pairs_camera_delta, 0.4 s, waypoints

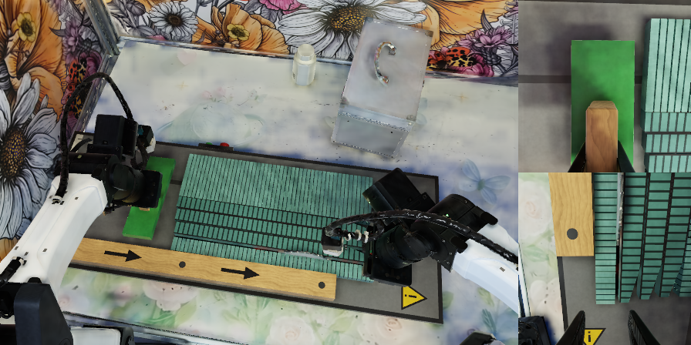R 192 158 770, -22 40 89, 16 -89 44, 37. L -221 38 864, 9 15 98, 99 11 -11, 20. Camera 896, -2 -45 -89

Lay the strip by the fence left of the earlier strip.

R: position x=+0 y=+0 z=+0 rotation rx=-0.1 ry=+0.0 rz=+0.0 | L: position x=-3 y=-27 z=-6 rotation rx=+6.9 ry=-0.6 rz=+0.2 grip=-20
